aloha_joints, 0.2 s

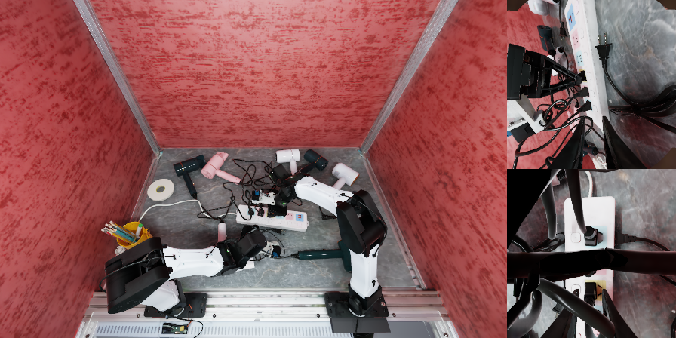R joints 33 116 85 -46 -19 -47, 329 -27 62, 0 38 -93, 99 -12 -5, 31. L joints -63 86 32 9 -32 63, 238 35 83, 75 -29 -59, -54 23 -81, 26. Camera -90 44 877, 62 0 -78, 0 -100 0
[-1.091, 1.493, 0.562, 0.156, -0.562, 1.099, 0.27, 0.571, 2.030, 1.477, -0.796, -0.339, -0.816, 0.33]

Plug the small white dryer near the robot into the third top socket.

[-1.091, 1.493, 0.562, 0.156, -0.562, 1.099, 0.27, 0.554, 1.998, 1.499, -0.867, -0.343, -0.835, 0.33]
